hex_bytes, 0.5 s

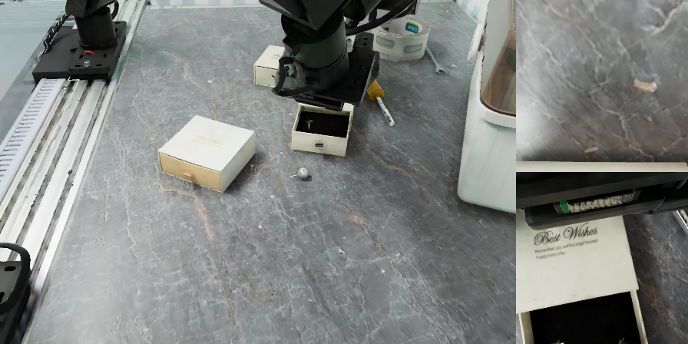R 92 317 525, 23 80 56, 92 1 -39, 10. L 107 366 623, -2 100 1, 97 2 -23, 79. Camera 388, 0 64 77, 100 1 0

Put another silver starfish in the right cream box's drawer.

74E8588EA8418217BBFFF8008008008008008002A1
